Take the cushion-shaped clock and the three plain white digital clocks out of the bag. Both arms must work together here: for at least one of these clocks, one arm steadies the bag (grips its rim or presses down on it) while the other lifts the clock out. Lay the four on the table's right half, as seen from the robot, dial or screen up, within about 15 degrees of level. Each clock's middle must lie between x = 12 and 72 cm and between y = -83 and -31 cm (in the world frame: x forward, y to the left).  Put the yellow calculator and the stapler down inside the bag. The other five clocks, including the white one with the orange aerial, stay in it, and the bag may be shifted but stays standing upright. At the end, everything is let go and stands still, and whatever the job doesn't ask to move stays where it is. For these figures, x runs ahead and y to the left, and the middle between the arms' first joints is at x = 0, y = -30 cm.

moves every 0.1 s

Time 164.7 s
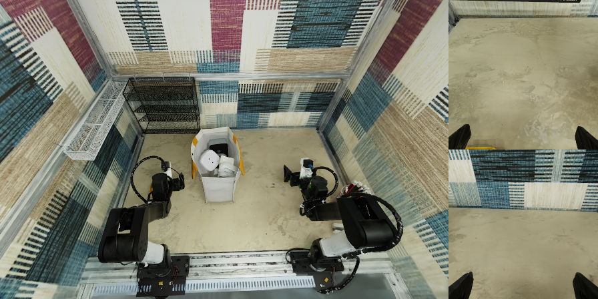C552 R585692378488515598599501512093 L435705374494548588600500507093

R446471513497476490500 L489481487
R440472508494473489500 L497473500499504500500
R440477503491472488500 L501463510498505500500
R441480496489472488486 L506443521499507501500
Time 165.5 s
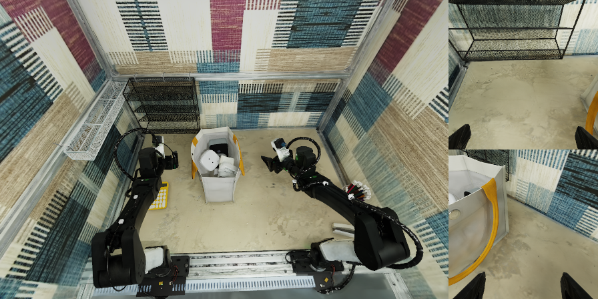C552 R548670381443531576577487563067 L435669384499543590600502500093

R449476470488471488488 L529461510485513507500
R449480466486470488482 L534476508481515511500
R450486463485470487488 L537484506478517514500
R451492459484469487487 L543496504477521518500
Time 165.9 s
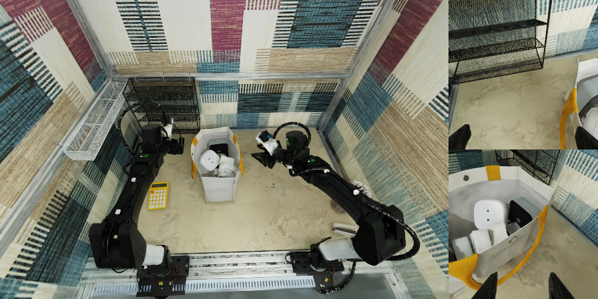C552 R531660374428544554554486583046 L446654391508553584598510484093

R452495455484468486493 L546503503476523521500
R453497451484467486500 L550516501475527525500
R454499449485467487500 L553523499475529527500
R462503451486469488500 L553531495477532528500
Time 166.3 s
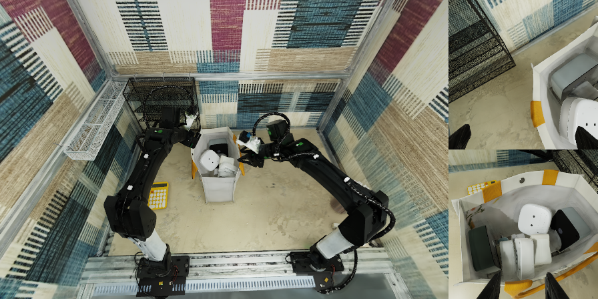C552 R514656364422558525524491597041 L465655396517570569586524455093

R469505454488472490500 L552534492478533528500
R480505464490479492500 L542533490481529525500
R487503470492484495500 L534530489484525522500
R495500479494490497500 L519525487487518516500
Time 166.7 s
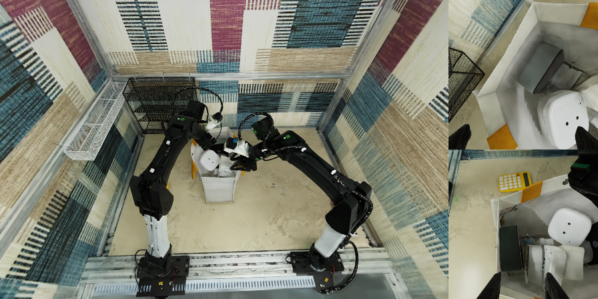C552 R507658355425566506505497600041 L481664398517584552562532429093

R498498486496493499500 L510517488490513512500
R498497490497496501500 L502509490494508508500
R497496492498496501500 L499504492496505505500
R497496493498497502500 L499502492497503503500
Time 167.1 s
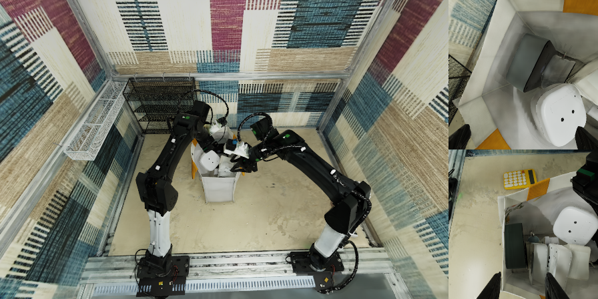C552 R507658354426567503503498600041 L482667396515587547555532423093

R497496493498497502500 L500501494498502502500
R497496495498497502500 L501501495498502502500
R497497496 L501500495
R498498498 L501500496
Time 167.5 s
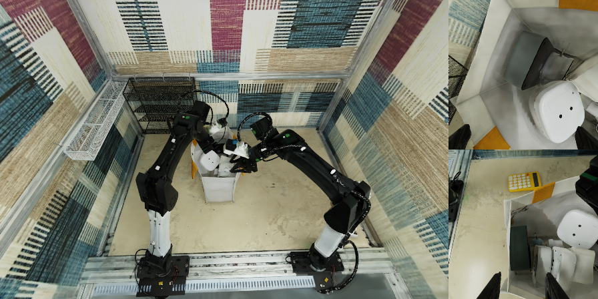C552 R507657352425566500500500600041 L482667395515588545553532422093

L501501498
L500503499
L500502500
hold
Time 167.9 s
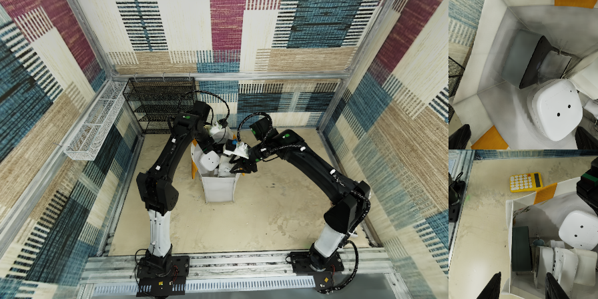C552 R506657352424566499500501600041 L482667395514589544553531421093

hold
hold
hold
R499503499501500498500 L500501500499500500500
R498507497501500497500 L500504499497500501500
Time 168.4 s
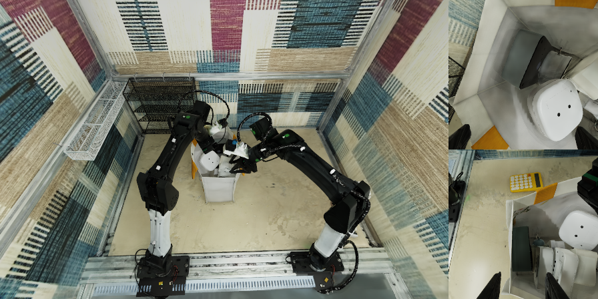C552 R506657352425566499499501600041 L482667395514589544553531421093

R495517492501500493500 L500509497493499502500
R494526490502500490500 L500516494489499504500
R494531492502501489500 L500524490485499505500
R496533497501502490500 L499531485483499506500
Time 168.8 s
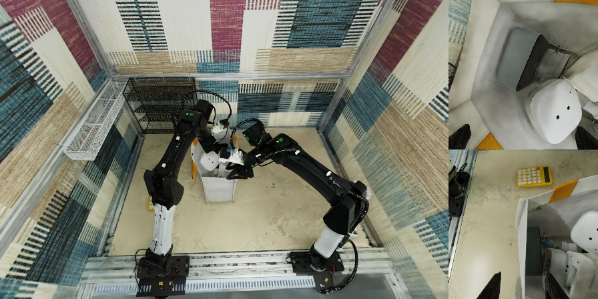C552 R503662347429570496495500600041 L483671395512592537551527418093

R497529504502504494500 L498537482481499506500
R497528507502504496500 L497539481481498506500
R497525507502504497500 L497536485484498505500
R496519507503503498500 L497533488487498504500
